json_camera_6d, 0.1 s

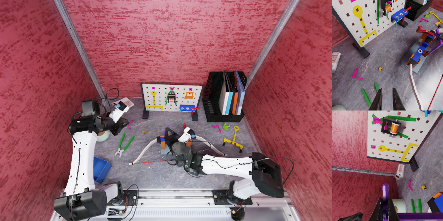R 10 106 738, -34 -65 68, 23 65 73, 7. L -203 59 703, 54 -1 84, 70 56 -44, 17. Camera 879, 2 -63 -77
{"right": {"position": [0.010, 0.106, 0.738], "rotation": [0.912, -0.405, 0.070, 0.231, 0.646, 0.728], "gripper": 0.007}, "left": {"position": [-0.203, 0.059, 0.703], "rotation": [0.468, -0.828, -0.309, 0.700, 0.561, -0.443], "gripper": 0.017}}

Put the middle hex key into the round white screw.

{"right": {"position": [0.019, 0.103, 0.746], "rotation": [0.937, -0.339, 0.081, 0.170, 0.647, 0.743], "gripper": 0.000}, "left": {"position": [-0.202, 0.059, 0.703], "rotation": [0.468, -0.828, -0.311, 0.699, 0.561, -0.443], "gripper": 0.016}}
